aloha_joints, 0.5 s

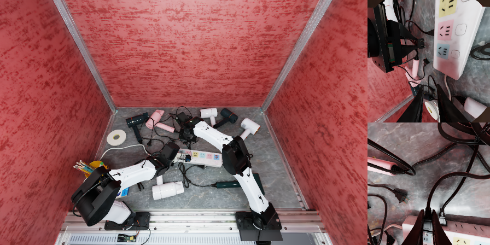R joints 39 139 122 -56 5 49, 427 28 60, 28 11 -95, -14 -98 -15, 15. L joints -40 86 41 -1 -23 67, 327 113 98, 74 -10 -67, -66 10 -75, 27. Camera -90 44 877, 62 0 -78, 0 -100 0
[-0.700, 1.499, 0.710, -0.021, -0.406, 1.163, 0.28, 0.684, 2.418, 2.126, -0.978, 0.083, 0.848, 0.16]

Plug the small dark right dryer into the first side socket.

[-0.700, 1.499, 0.710, -0.021, -0.406, 1.163, 0.27, 0.697, 2.446, 2.122, -0.923, 0.102, 0.853, 0.00]
